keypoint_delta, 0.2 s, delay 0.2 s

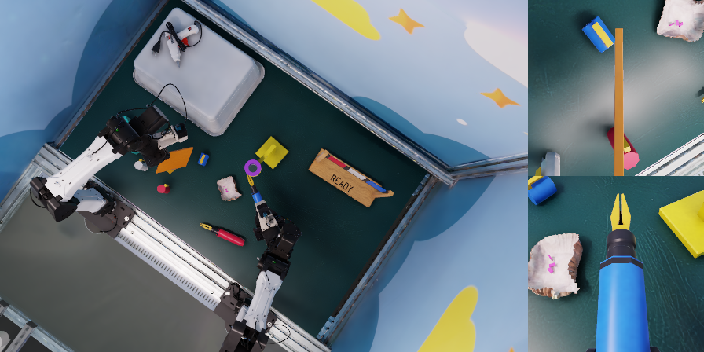R -6 1371 -12, -33 59 74, 93 5 37, 26. L -300 1263 152, 28 94 -18, 47 -30 -83, 4. Camera 1471, 0 100 7, 100 0 0

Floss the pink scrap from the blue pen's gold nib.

R500488527536497520488493499 L468482506449521580434506552
